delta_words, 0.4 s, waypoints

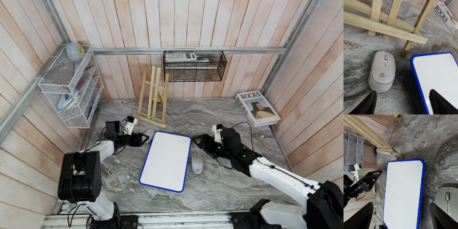R 129 716 407, -64 53 56, 61 79 -5, 78. L -160 787 489, 65 56 52, 76 -49 -42, 74. Camera 881, 0 77 63, 100 0 0

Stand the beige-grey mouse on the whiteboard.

R right 15 down 33 near 43 tipaway 4 cw 10 tipright 25 open 1 L left 2 down 11 away 25 tipaway 7 cw 1 tipleft 17 open 1
